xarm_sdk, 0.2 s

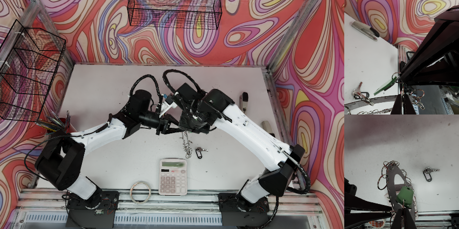R 229 -77 237, 26 10 -96, -19 -97 -15, 2. L 229 -44 218, -21 -96 -18, -75 3 67, 1. Camera -123 -5 932, 50 0 -87, 1 -100 1
right.set_servo_cartesian([229.3, -76.8, 236.7, -170.9, -13.2, -12.9])
right.set_gripper_position(19)
left.set_servo_cartesian([229.0, -44.4, 218.2, 105.3, -46.3, -23.4])
left.set_gripper_position(14)

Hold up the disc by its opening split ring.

right.set_servo_cartesian([232.6, -96.8, 227.0, -171.9, -13.1, -8.9])
right.set_gripper_position(0)
left.set_servo_cartesian([229.0, -44.4, 217.9, 105.5, -46.2, -23.3])
left.set_gripper_position(0)
